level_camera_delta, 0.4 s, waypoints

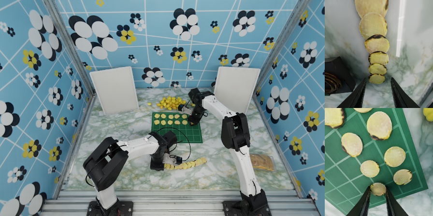R 176 865 575, -13 99 4, 51 3 86, 31. L -29 865 316, 0 100 -2, -10 -2 -99, 51. Camera 882, -1 78 62, 100 1 0

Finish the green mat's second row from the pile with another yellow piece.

R499492507504500502490 L499504500501500502499
